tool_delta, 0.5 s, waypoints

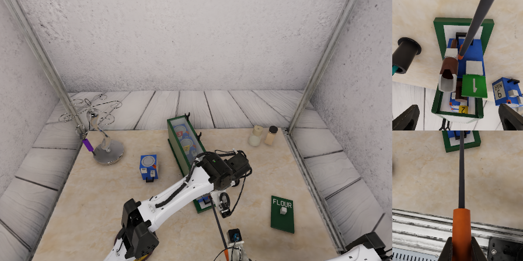R 115 695 139, -12 83 54, 98 3 17, 20. L 63 691 396, -8 89 45, -92 11 -37, 94. Camera 863, 1 72 69, 100 -2 0

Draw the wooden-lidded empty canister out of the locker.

R477505488497500505480 L500501504500500499500
